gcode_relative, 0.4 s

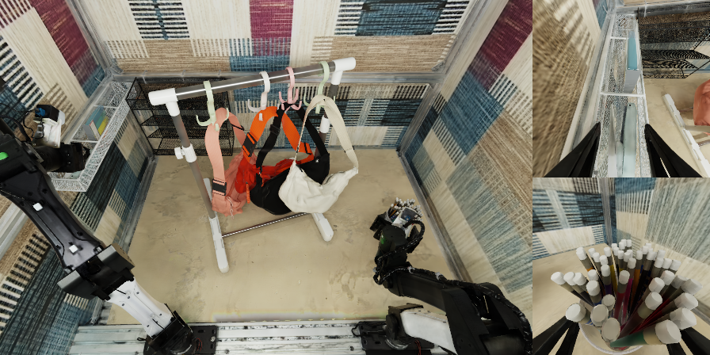R 304 -381 112, 79 -57 -24, -58 -81 1, 91. L 369 542 407, 80 8 -59, 2 -99 -11, 57. Camera -110 55 881, 62 0 -78, -2 -100 -1

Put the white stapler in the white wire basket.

T1 G91 G1 X-18.5 Y13.9 Z6.0 A0.0 B0.2 C0.0 S92.0
T2 G91 G1 X-44.8 Y-5.1 Z27.2 A-2.8 B-7.1 C-0.5 S57.9
